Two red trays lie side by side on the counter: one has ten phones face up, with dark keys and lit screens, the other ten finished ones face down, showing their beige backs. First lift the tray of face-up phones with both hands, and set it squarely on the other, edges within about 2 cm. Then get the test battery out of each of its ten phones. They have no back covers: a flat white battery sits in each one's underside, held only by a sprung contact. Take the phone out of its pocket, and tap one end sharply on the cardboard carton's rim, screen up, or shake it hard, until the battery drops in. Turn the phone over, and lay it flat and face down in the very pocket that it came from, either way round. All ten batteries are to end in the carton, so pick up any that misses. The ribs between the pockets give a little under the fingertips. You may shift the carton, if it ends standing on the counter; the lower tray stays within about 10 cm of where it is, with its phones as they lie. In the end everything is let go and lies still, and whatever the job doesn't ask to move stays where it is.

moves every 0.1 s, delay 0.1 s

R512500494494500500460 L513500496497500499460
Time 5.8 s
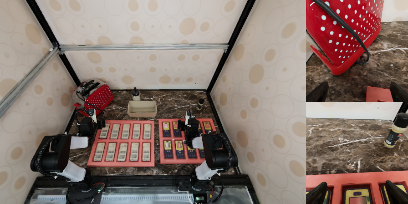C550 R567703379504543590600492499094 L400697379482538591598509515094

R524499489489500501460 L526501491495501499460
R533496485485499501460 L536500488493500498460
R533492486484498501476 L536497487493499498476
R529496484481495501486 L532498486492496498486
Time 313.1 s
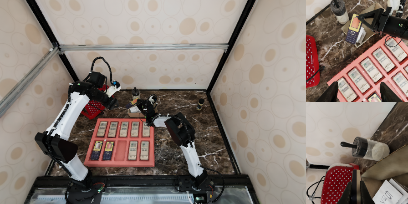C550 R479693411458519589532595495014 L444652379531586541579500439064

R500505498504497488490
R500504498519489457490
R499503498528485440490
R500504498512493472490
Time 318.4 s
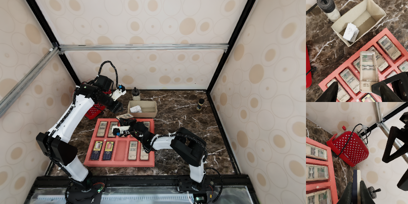C550 R454669359420508560522411541014 L451655374532587537577499437064

R500472495532498483490 L504493495503497499500
R500472495528498486490 L503496495502498499500
R500472495527498487490 L505495493
R500472495526498488490 L505493494503499499500
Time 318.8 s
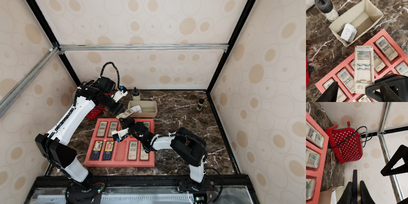C550 R453669358421509560499401514014 L454655372532587538578498437064

R500473495525498489490 L505493494503498500500
R500473495525498489490 L504494494503498500500
R500472495521498493490 L503494496503498500500
R500472495516498497490 L500494497
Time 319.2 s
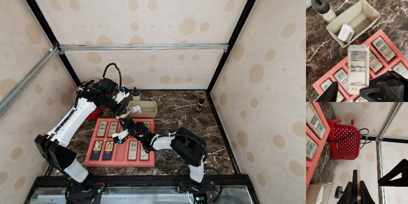C550 R453669357421510561483402495014 L456655371532587538578499437064

R500472495511498501490 L498493499
R500472495508498503490 L497493499
R500472495506498505490 L497493499
R500472495505498505490 L497493499
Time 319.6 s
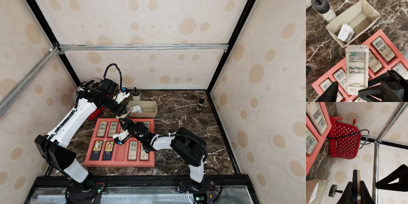C550 R453669356422510561478403488014 L457655370531587539578499438064

R500475496505498505490 L498494499
R500482497503499504490 L499497500
R499491498502499503490
R498499499
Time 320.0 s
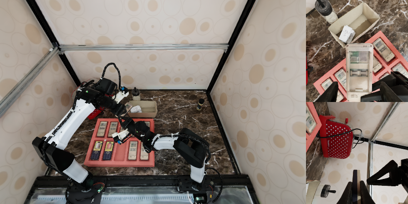C550 R453663355421504561482403483014 L456653370532585541579500438064

R498501499
R499503500
R499503501
R500503501
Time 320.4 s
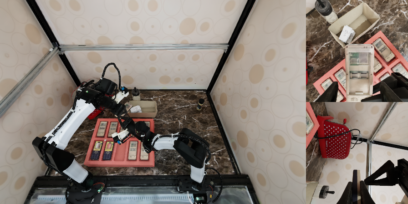C550 R453662355420503560483403482014 L456653370532585541579500439064

R500503501
R500503501
R500503501
R500503501
R500503501
R500503501 L502512502498500501500
R500503501 L505523504498500502500
R500503501 L505521504498500502500
R500503501 L505513504
R500503501 L503503505
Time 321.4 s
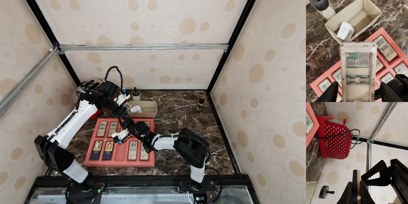C550 R453662355420503560483403482014 L457658370530587539579500438064

R500503501 L502502503
R500502501 L501503502
R500502500 L501503502
L501503501499500501474
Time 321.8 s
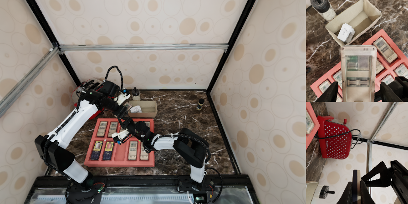C550 R453662355420503560483403482014 L457658371531586540579501439064

L501503501499500501474
L501501501500500500486
L501500500500500500490
L501500500500500500490
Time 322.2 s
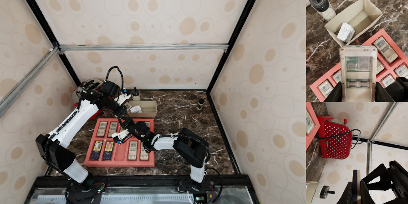C550 R453662355420503560483403483014 L457659371530587539579500439048

L501500500500500500490
R500500500499500500515
R500500500499500499515
R500500500500500500513
L499498500
L498497500
